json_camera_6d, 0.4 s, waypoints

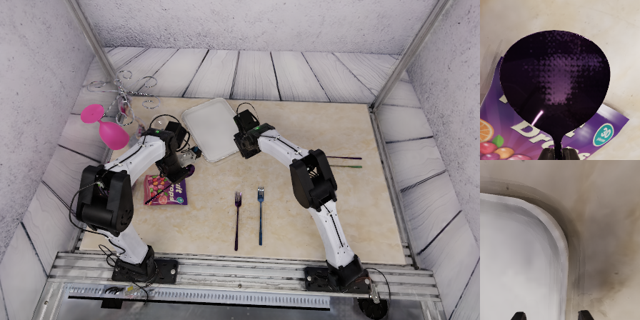R 9 -53 1067, -23 10 97, 45 89 2, 33. L -225 70 946, -1 52 85, 69 62 -37, 4. Camera 927, 0 -51 -86
{"right": {"position": [0.009, -0.053, 1.067], "rotation": [0.862, -0.442, 0.248, 0.452, 0.892, 0.016], "gripper": 0.033}, "left": {"position": [-0.225, 0.070, 0.946], "rotation": [0.719, -0.590, 0.367, 0.695, 0.616, -0.371], "gripper": 0.004}}

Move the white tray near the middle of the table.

{"right": {"position": [0.012, -0.048, 1.079], "rotation": [0.862, -0.433, 0.262, 0.447, 0.895, 0.009], "gripper": 0.033}, "left": {"position": [-0.225, 0.070, 0.946], "rotation": [0.719, -0.590, 0.367, 0.695, 0.616, -0.371], "gripper": 0.000}}
